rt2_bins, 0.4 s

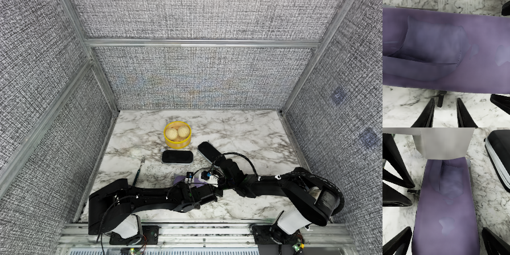R 199 1 39, 11 79 -61, 99 -14 0, 91. L 141 73 34, 36 -3 -93, -6 -100 1, 28. Camera -121 68 877, 64 -1 -77, 0 -100 0

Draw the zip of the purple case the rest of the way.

0 128 128 128 128 128 128 0 128 129 128 127 128 128 178
